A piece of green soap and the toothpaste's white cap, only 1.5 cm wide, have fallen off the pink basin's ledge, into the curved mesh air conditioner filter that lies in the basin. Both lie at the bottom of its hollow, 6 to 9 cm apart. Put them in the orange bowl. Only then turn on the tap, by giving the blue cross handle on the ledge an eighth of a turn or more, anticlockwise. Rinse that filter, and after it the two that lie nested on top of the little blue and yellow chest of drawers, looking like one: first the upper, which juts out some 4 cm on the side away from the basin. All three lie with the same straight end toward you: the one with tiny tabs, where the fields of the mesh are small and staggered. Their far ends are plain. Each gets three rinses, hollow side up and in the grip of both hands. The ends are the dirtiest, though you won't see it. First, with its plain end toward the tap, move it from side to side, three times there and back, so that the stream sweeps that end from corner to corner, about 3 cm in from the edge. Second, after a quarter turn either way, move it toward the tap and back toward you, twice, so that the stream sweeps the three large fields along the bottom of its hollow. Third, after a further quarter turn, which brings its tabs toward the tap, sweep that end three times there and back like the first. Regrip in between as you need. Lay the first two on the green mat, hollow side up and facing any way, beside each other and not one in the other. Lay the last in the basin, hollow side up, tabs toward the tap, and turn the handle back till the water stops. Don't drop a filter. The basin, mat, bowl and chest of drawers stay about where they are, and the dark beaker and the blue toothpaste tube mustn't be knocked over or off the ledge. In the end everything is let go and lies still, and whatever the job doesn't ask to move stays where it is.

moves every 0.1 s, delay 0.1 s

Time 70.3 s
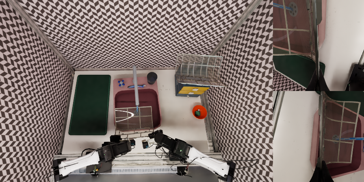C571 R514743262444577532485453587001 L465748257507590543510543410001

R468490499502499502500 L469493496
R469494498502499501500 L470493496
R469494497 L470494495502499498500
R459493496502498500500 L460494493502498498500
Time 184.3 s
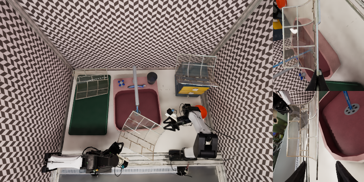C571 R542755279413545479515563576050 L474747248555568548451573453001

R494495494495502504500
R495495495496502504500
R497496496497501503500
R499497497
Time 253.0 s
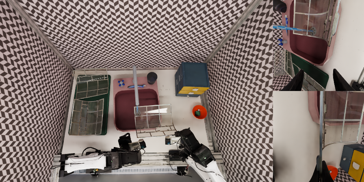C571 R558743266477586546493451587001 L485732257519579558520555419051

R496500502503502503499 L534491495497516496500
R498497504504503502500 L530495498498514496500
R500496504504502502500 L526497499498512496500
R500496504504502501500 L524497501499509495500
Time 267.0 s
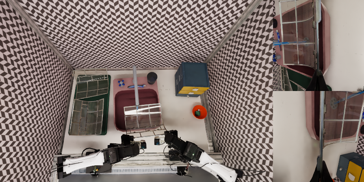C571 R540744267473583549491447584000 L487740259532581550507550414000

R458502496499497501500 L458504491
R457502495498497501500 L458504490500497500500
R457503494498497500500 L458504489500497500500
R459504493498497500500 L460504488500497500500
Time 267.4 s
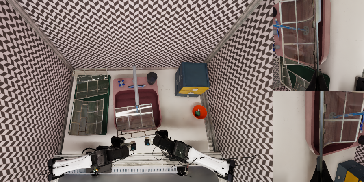C571 R525743266470583548488447584000 L473740256530581551510551414001

R460505491499497500500 L460505488500496500500
R460505490498496499500 L460505486500496500500
R460505490498496499500 L460505486500496500500
R488505496498499499500 L488505496500498500500
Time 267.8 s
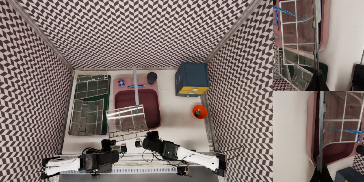C571 R511743264468583547485447583000 L459739252528580552513551415001

R518506501 L516505506500500500500
R539507504499503498500 L537505513500502500500
R549507504498503498500 L547505515500504500500
R549506502498504498500 L547505514500505501500
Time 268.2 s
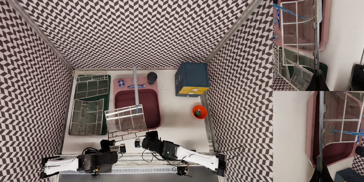C571 R513743265468582547486446583001 L462739253529580553515551415001

R547506502497503498500 L545504513500506501500
R546507500497503498500 L545504512500506501500
R546508500497503498500 L544505511499506501500
R545508498497503498500 L543505510499506502500
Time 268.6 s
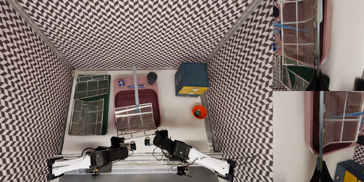C571 R528743267471582549489446583000 L476739257532579552512551415001

R545508498497503499500 L544506509499506502500
R544508497497503499500 L544506508499506502500
R543508496497503499500 L543507507499506502500
R543508495497503499500 L543507506499506502500
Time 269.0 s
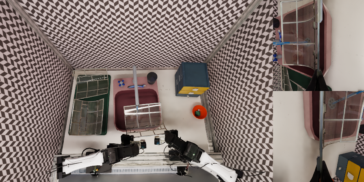C571 R543743267473582551493446584000 L491739260533579551508551415001

R543508494496503499500 L543507505499506502500
R541507493496502500500 L540507503499506502500
R527507493496500500500 L527507500499504502500
R502508493497498500500 L503508497498503503500
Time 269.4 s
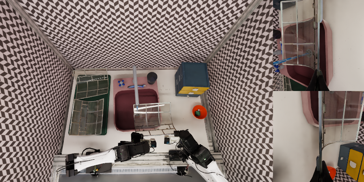C571 R558742267476582552497445584000 L505738262536579550505552415001

R483508495497496501500 L484508495498501503500
R477508497497497502500 L477508495498500503500
R478508498496498502500 L478508496
R482507498497499502500 L481508497
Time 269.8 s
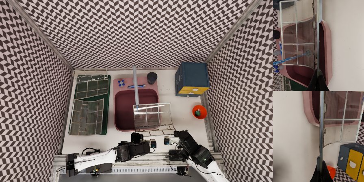C571 R556742267476582552495446584000 L503739261535579549505551414000

R485506498497499501500 L484507498
R487505499 L486506499
R487505499 L487506499500500502500
R488504499 L488506499
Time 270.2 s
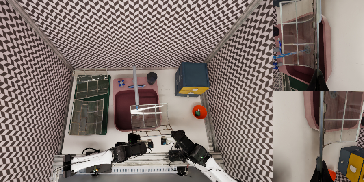C571 R552743267475583551494447584000 L499739260534580549505551414000

R489504499 L489506499
R492503499498499501500 L492506500
R495503499 L494506501
R497502499 L497505501
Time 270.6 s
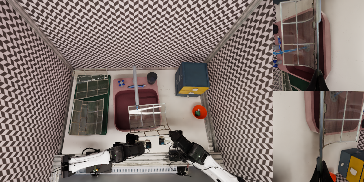C571 R549744267474583550494447585001 L496739260533580549505551414000

R498502499 L497505501
R497502499 L497505501
R497502499 L497505501
R498502499 L497505501
R498502498 L498504501
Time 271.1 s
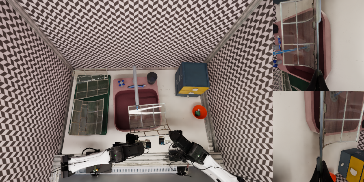C571 R549744267474583550494447585001 L496740260534580549505551414000

R499501498 L498503500
R498501497 L498502500
R499501498 L498502499
R499501498 L498502499
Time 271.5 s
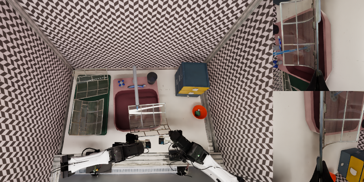C571 R549744267475583550494447585001 L496740260534580550505551414000

R499501498 L498502499
R498501498 L498502499
R498501498 L498502499
R499501498 L498502499
L499502499
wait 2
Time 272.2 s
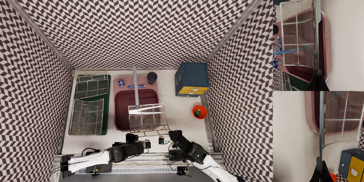C571 R548744267474583549494448585001 L496740260534580549504551414001

hold
hold
R500500500500500500540
R500500500500500500540
R501500501501500499536
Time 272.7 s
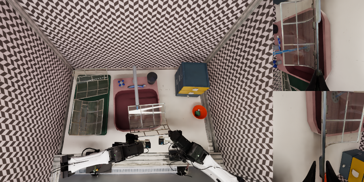C571 R548744266472583548494449586027 L496740260534580549506551414001

R502500503502501498512
R503500504502502497507 L500501498
R502500503502501498500
R502500503
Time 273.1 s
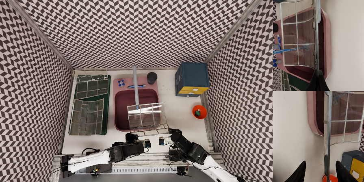C571 R548744266472583548494449586051 L495740261534580550507551414001

R502500503
R504490496
R507481490
R509471485498501501500
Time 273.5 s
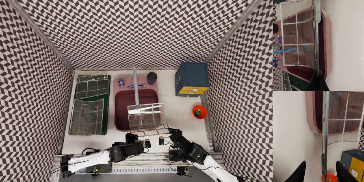C571 R548744266473583548493448585051 L495740261534580550505551414001

R511464484495503504500
R509476490488505508500 L499501499
R505491493482505510500 L498501498500501500500
R500502496477504512500 L494501496502504501500
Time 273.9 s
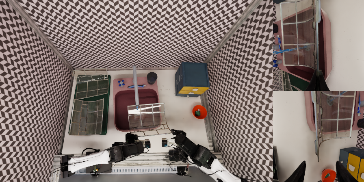C571 R551734264471583547501451587051 L495740261533580550505551414001

R490501493477498516500 L491501494503506501500
R484497493478496519500 L487500491506510502500
R482494492479495522500 L486499490507512502500
R481495494479495522500 L485500489508513503500
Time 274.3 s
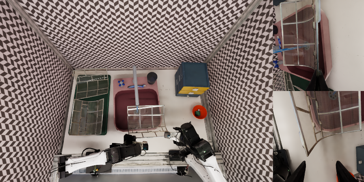C571 R553737266466589531516473595051 L492741259535580550498554416001

R481498497480496523500 L485500490509513503500
R479500499480497523500 L485501491509514503500
R479502501480498523500 L484501491510514504500
R480504502480500523500 L485502492510514504500
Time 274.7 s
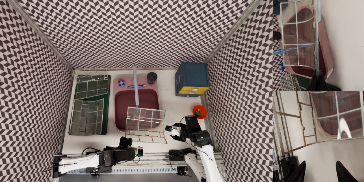C571 R550739269451586513522497598051 L486742255540577550484560421001

R481506503479501523500 L486503492510514504500
R483505503480502523500 L486506494509513505500
R483505505480502523500 L486507495509513505500
R486505505480503523500 L487508495509514505500
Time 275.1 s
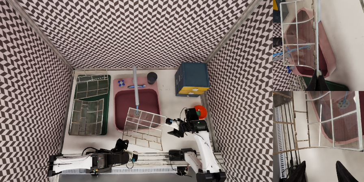C571 R547744273438578497524523594051 L481743252545574551472566430001

R489506505480504523500 L487509495509514504500
R492505505480505523500 L488509495509515504500
R493505505479505524500 L489508495509514504500
R493498500485504519500 L495505496507510503500
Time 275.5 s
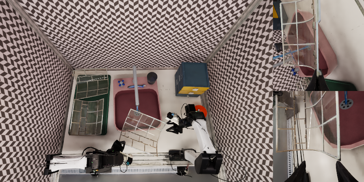C571 R546751277425565486524546586051 L476746251549571551460570441001

R492497499486504518500 L497503497506509502500
R491494498488504516500 L498503498505507502500
R492497499486504516500 L497504499504506502500
R491496497488504513500 L499502499503504501500
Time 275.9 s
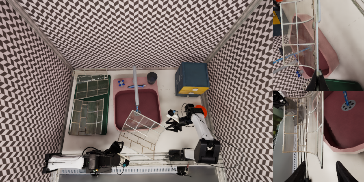C571 R546754278418553481519558579051 L474747250552569550453572449001

R490493495492503510500 L500501499502503501500
R488491494494503508500 L500501499
R488493495495503507500 L500501499
R487494496495503506500 L500501499500502500500
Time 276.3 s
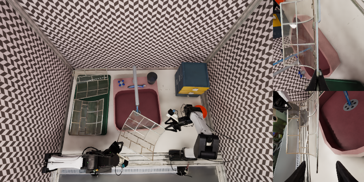C571 R544756278415548479517564575051 L473747250553569550451573452001

R490493498496503506500
R493491499497503505500 L501501499
R495490499497503505500 L502502498
R495490498497503505500 L502501498
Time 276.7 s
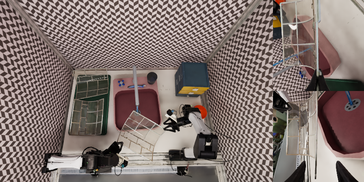C571 R542757278414547479517564575051 L473748249553568550450573454001

R495490497497503505500 L502500498
R495490497497503505500 L502499499
R496490497497502504500 L502499499
R497492497498501503500 L502499500
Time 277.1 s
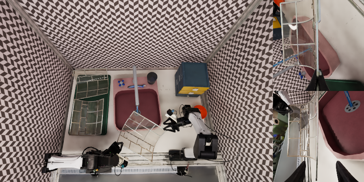C571 R542756278413545480517565574051 L473748249553569549449572453001

R499494497497501502500 L502499500
R500497498 L502499500
R500498498 L501499501
hold
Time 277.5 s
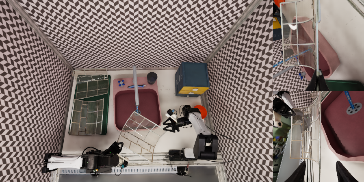C571 R541754277411542480516567572051 L473748249554569549449572453001

hold
hold
hold
hold
hold
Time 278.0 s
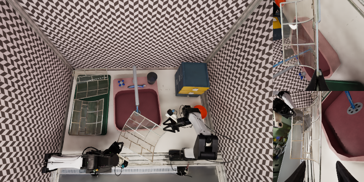C571 R541754277411542480516568572051 L474748249554569549450573453001

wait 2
R488507499501499500500
R475512497500498500500
R471514497
R473513502
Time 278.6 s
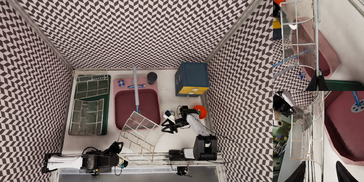C571 R537756274413542476514569571051 L474748249554569549450573453001

R484508508502504501500
R491504510502504501500
R496501511502503501500
R497500508502502502500
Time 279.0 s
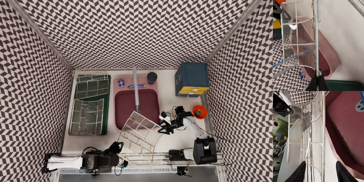C571 R532758274413543477515569571051 L474748249554569549450573453001

R497500507502501502460
R497500506502501502460
R498500505501501501467
R499500503501500501488
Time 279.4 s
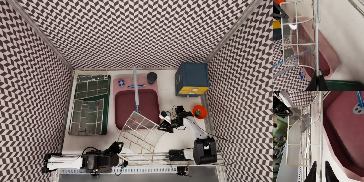C571 R532758275412542478515568572007 L474748249554569549450573453001

hold
hold
hold
L500500499500500500540
L500500499500500500540
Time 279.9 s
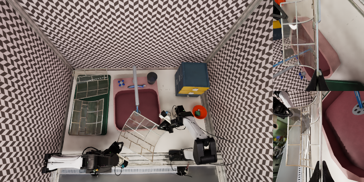C571 R532758275412542479515568572002 L474748249554569549450573453008

L500500499500500500537
L499500500500499500512
L499500500500499500506
hold
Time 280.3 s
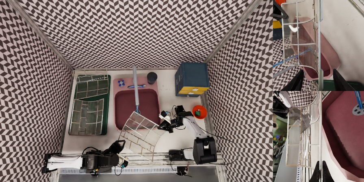C571 R532759276412542479514567573002 L474748249554568549450573453051

hold
hold
L496496497
L494492493
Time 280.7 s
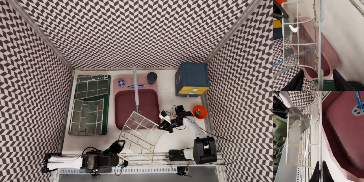C571 R532759276412542479514567573002 L474748249554568549451573453051

L488481485
L483470480
L484475487500496500500
R500499499498502499499 L482484496501493502500
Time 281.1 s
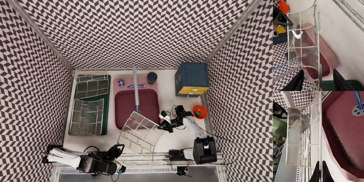C571 R532758276412542479514567573002 L473742241559568544449574456051

R500499498498503499499 L481491503502490504500
R500496497497507499499 L486491503489477492500
R500494496497510499499 L490493504476462479500
R500492494496514499499 L492496508466448469500
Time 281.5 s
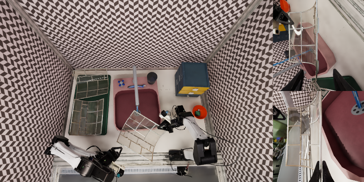C571 R532758275411542481518569570002 L470739239556569546456572447051

R499492496494517499499 L494496506461443464500
R498492497493519499499 L496496505458441461500
R497492499493519499499 L497496504457440459500
R495491500493520498499 L497495503457439458500
